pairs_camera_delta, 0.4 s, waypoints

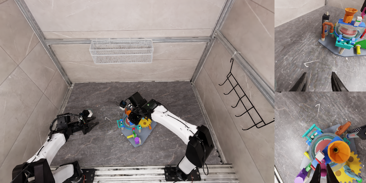R -36 162 795, -42 38 82, 49 -67 56, 11. L -270 189 831, 73 -15 67, 60 61 -52, 39. Camera 896, -1 -64 -77

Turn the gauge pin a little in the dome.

R: position x=+2 y=-4 z=-4 rotation rx=+1.4 ry=+7.0 rz=+10.0 grip=-6 | L: position x=+0 y=+0 z=+0 rotation rx=+0.0 ry=+0.1 rz=+0.0 grip=+1
